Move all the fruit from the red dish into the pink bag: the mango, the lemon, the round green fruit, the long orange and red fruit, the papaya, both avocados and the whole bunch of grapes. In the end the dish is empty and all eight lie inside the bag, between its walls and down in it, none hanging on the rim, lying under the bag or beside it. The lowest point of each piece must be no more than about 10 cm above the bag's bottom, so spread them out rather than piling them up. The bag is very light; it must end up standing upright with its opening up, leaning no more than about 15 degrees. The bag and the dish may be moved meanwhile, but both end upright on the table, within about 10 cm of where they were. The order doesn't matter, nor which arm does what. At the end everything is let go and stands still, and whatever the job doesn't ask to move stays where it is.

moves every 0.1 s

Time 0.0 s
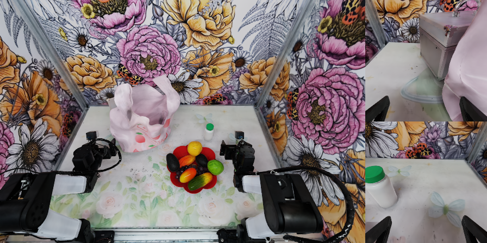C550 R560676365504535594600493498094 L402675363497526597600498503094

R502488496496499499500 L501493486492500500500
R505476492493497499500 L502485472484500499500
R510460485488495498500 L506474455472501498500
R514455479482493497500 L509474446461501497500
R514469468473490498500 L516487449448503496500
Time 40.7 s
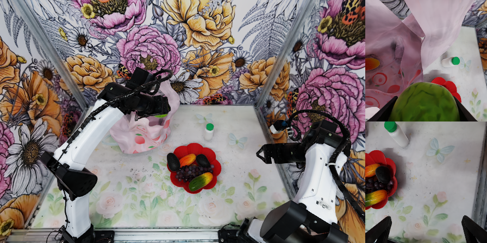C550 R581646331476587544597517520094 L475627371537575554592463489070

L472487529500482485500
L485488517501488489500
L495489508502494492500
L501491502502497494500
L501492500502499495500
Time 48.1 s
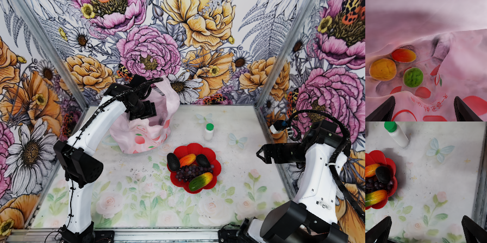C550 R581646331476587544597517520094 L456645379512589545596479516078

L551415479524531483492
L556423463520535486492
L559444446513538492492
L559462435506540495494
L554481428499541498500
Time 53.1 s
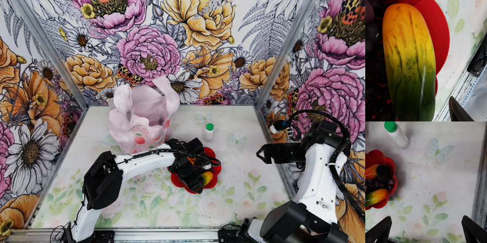C550 R581646331476587544597517520094 L513685311541585468548450428065

L512509507504498497500
L509508506503498498500
L507508505503499499500
L505507504502499500495
L504507504502499500495
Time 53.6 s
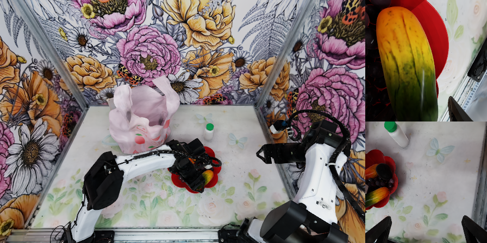C550 R581646331476587544597517520094 L515686311544585471548450428062

L504507503501499500492
L503506503501500500492
L502506502501500500492
L502506501500500501492
L501506500500500501492
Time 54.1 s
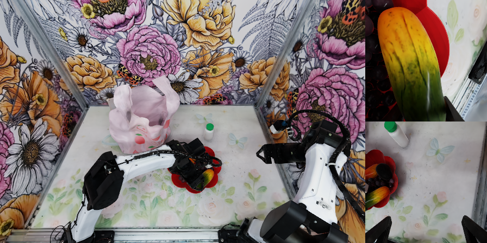C550 R581646331476587544597517520094 L515686312544585472548451427049

L500506499499500501492
L500504500500500501492
L500502499500500500492
L500501499500500500492
L500501499499500500492
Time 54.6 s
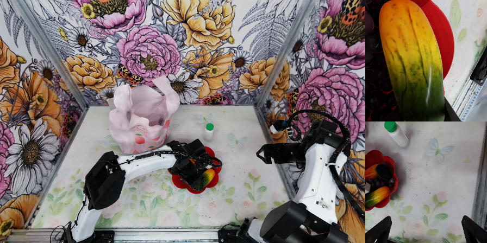C550 R581646331476587544597517520094 L516687312544585472549451427044

L500500499499500500495
L500500499499500500506
L499487500
L498473501
L494449505501497500500
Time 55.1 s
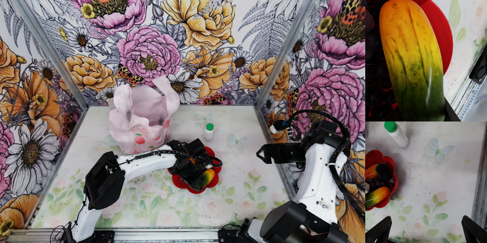C550 R581646331476587544597517520094 L515685312543586472549451428044

L490428510503494498500
L480415518505488498500
L471404523507484497500
L461401533509478496500
L455405538511474496500
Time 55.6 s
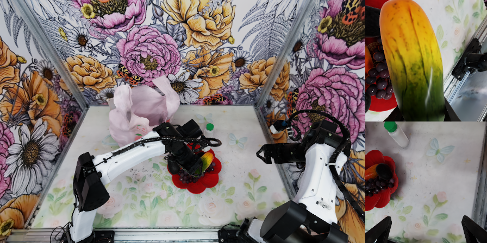C550 R581646331476587544597517520094 L511659319549585484558454432044

L450415541511470497500
L449422542511468498500
L450429548511466497500
L450433553511465496500
L449441560512463495500
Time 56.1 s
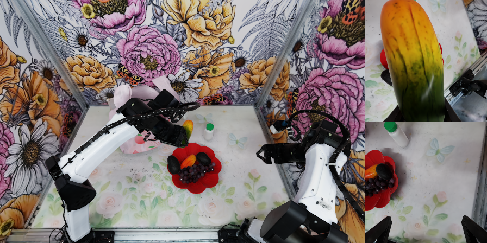C550 R581646331476587544597517520094 L496634338553583515578458454044

L450448564513462494500
L451461567513462494500
L452469570513462494500
L454477570514465495500
L455481569515467495500
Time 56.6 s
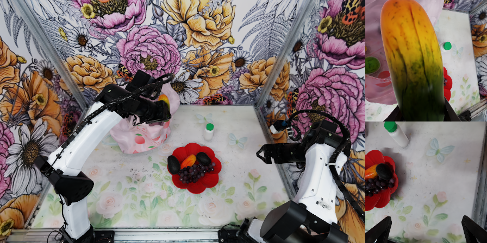C550 R581646331476587544597517520094 L479626361543578546590458487044

L461486560513472497500
L465491551512476498500
L476493535509484499500
L484490522508490499500
L490487513506494499500
